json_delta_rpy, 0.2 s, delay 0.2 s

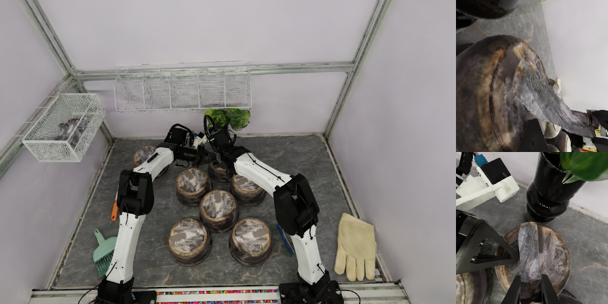R 493 -30 158, 72 12 -68, 31 -94 16, 23. L 518 2 95, 0 -93 -36, -30 -34 89, 0. Camera -135 -46 893, 66 -1 -76, -5 -100 -2

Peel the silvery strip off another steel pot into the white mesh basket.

{"right": {"position": {"x": 0.4, "y": -0.4, "z": -0.8}, "grip": 0.18}, "left": {"position": {"x": 0.0, "y": -0.3, "z": -0.1}}}
